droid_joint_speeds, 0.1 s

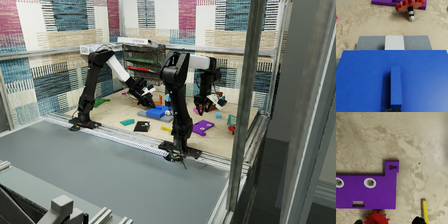R joints -12 72 62 -78 0 93, 194 -344 135, 1 0 -100, -97 25 -1, 50. L joints -22 110 56 -3 57 53, 313 28 56, -4 -89 -45, -100 5 0, 1. Camera -864 -705 576, 82 44 -37, 47 -88 0

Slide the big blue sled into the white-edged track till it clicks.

[0.00, 0.00, 0.00, 0.00, 0.00, 0.00, 0.47, 0.11, -0.05, -0.03, -0.18, 0.03, 0.17, 0.98]
